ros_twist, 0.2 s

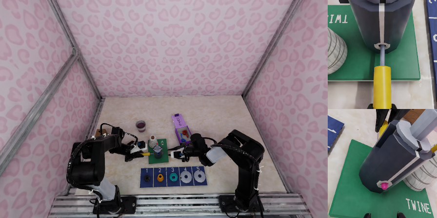R 255 28 46, 13 92 -37, 86 8 50, 25. L 246 194 41, 5 -71 -70, -100 -7 0, 16. Camera -115 61 884, 64 0 -77, -1 -100 -1

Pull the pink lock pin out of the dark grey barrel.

right_twist: {linear: {x: -0.006, y: 0.027, z: -0.002}, angular: {x: 0.00, y: 0.00, z: 0.00}}
right_gripper: {position: 0.024}
left_twist: {linear: {x: 0.002, y: -0.021, z: -0.003}, angular: {x: 0.00, y: 0.00, z: 0.00}}
left_gripper: {position: 0.000}
